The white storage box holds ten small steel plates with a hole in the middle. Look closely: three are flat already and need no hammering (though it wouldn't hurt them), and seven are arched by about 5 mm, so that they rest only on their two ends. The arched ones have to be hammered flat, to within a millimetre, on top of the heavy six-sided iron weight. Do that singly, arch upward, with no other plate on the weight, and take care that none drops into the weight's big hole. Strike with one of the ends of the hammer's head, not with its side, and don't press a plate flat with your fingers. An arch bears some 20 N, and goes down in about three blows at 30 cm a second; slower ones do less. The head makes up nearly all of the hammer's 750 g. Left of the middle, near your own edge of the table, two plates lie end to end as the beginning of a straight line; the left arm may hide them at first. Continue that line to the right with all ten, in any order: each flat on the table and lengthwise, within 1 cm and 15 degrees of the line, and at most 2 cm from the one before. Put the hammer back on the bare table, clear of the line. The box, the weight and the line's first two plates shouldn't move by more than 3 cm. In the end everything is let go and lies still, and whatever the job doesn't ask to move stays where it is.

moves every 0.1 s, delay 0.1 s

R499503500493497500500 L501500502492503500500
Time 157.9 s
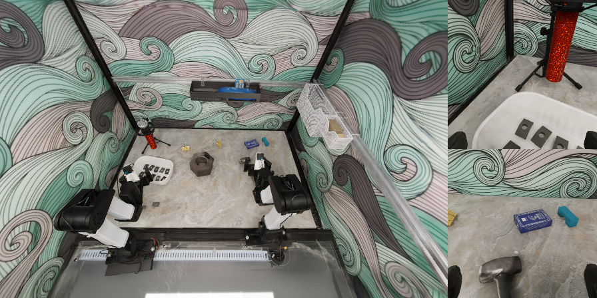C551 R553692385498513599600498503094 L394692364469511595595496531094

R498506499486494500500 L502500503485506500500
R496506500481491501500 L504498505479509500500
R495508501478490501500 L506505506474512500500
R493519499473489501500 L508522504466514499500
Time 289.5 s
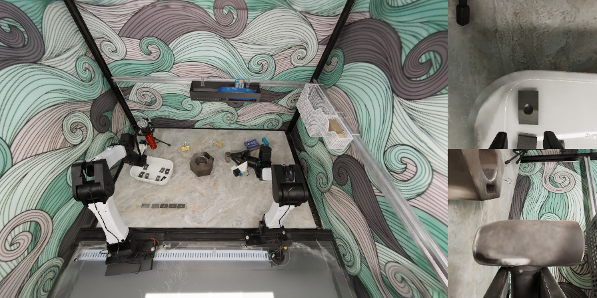C551 R518687384413519546486402515020 L388713386497595532599508485030

L500518498497498501500
L500518498497498501500
L500518498497499501500
L501516497
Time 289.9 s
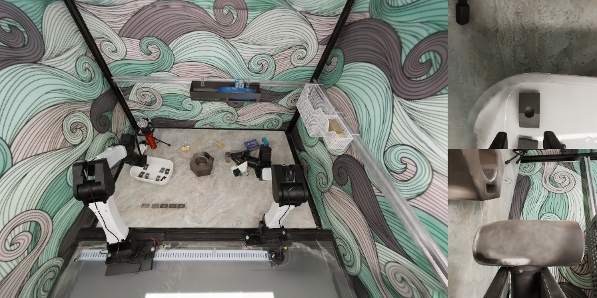C551 R518687384413519546486402515020 L388715386497595531599508486030

L500510497
L499503499
hold
hold
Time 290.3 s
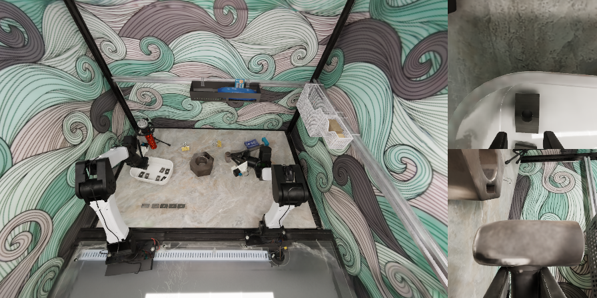C551 R518687384413519546486402515020 L388717386496595530599509486030

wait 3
L501505501
L501509503
L501512504
L502513504500501500500
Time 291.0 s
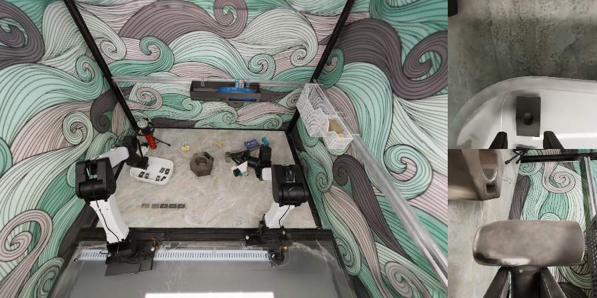C551 R518687384413519546486402515020 L388719386496595530599509486030

L502511504
L502509504
L501509503
L501510502
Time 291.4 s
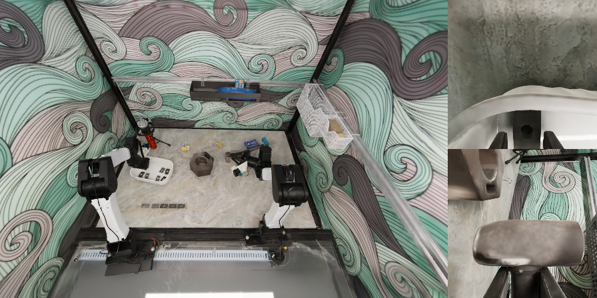C551 R518687384413519546486402515020 L388722387496595530599509486030

L501508501
L501506501
L501503501
L501502501
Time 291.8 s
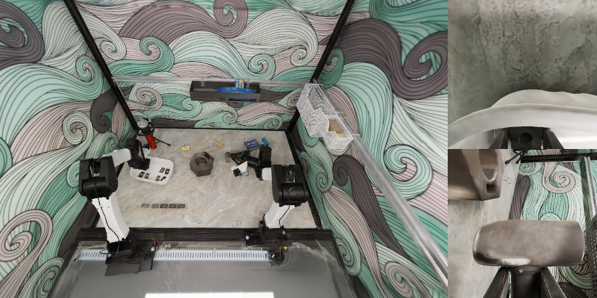C551 R518687384413519546486402515020 L388723387496595530599509486030

hold
hold
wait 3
L501501500499501500483
L500501499499501500483
